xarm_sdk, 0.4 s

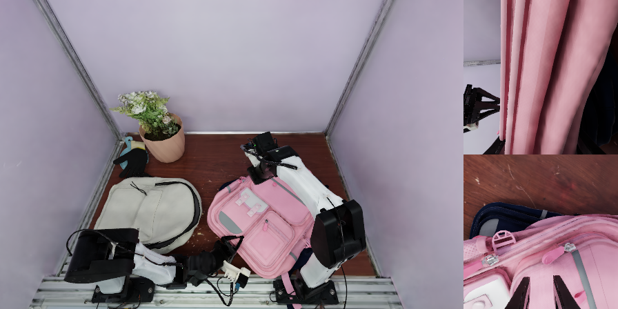R 362 -159 171, 38 14 -91, 47 -88 6, 21. L 134 -79 93, 62 -72 -30, -18 24 -95, 53. Camera -120 -71 876, 64 2 -77, 1 -100 -1
right.set_servo_cartesian([361.7, -159.1, 170.8, 176.1, -23.7, 29.4])
right.set_gripper_position(203)
left.set_servo_cartesian([134.3, -79.3, 93.0, -107.6, 1.0, -139.4])
left.set_gripper_position(520)

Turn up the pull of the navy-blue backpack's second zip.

right.set_servo_cartesian([371.0, -210.6, 229.2, 177.3, -27.6, 14.7])
right.set_gripper_position(209)
left.set_servo_cartesian([157.6, -66.6, 117.8, -100.4, -0.6, -139.4])
left.set_gripper_position(112)
